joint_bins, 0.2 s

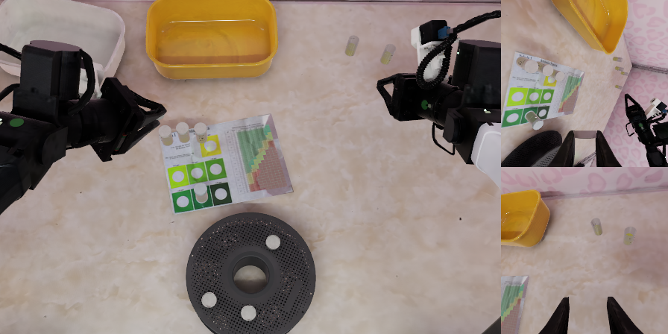R joints -3 104 67 -7 -24 0, 482 -264 121, 67 36 -65, 23 -93 -29, 38. L joints -14 91 67 -24 30 -64, 390 119 183, 43 -63 -65, 42 -50 76, 21. Camera 20 -6 877, 38 -2 -92, -1 -100 2

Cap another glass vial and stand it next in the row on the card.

116 132 121 146 125 117 103 128 137 146 101 130 111 0
